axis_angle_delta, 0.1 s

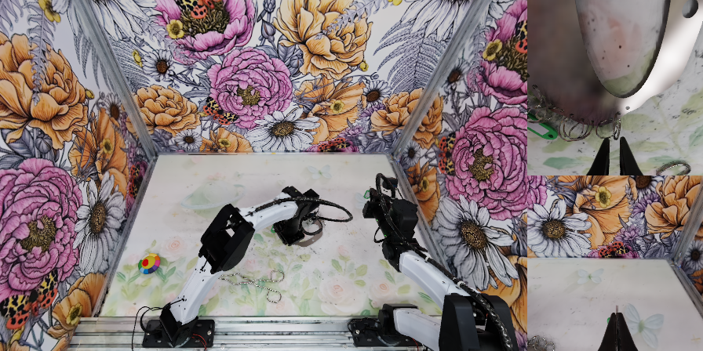R 374 -306 196, 98 1 -21, 1 -100 0, 1. L 282 -22 30, -3 6 -100, -86 -51 -1, 10. Camera -138 58 886, 65 0 -76, 0 -100 0

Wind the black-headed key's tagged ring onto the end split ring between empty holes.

right position: -2.7 2.9 -1.1; rotation: -0.01 0.74 0.67 4.7; gripper: 0.0
left position: 0.8 -1.6 1.3; rotation: -0.88 -0.47 -0.04 11.7; gripper: 1.1
